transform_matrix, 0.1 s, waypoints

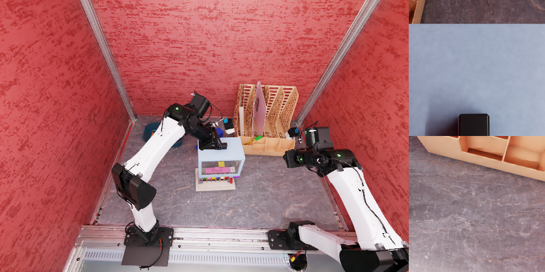R 268 -265 254, 55 12 -83, 21 -98 0, 2. L 281 23 306, 2 -67 -74, -100 -7 3, 16. Camera -135 86 872, 63 0 -77, 2 -100 2
right matrix: 0.811 0.209 0.547 0.268 0.171 -0.978 0.121 -0.265 0.560 -0.004 -0.829 0.254; gripper: 0.002
left matrix: 0.076 -0.997 0.022 0.281 -0.738 -0.071 -0.671 0.023 0.670 0.034 -0.741 0.306; gripper: 0.016

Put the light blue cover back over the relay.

right matrix: 0.811 0.211 0.545 0.268 0.173 -0.978 0.121 -0.265 0.558 -0.004 -0.830 0.253
left matrix: 0.068 -0.997 0.044 0.287 -0.749 -0.080 -0.657 0.023 0.659 0.012 -0.752 0.278; gripper: 0.000
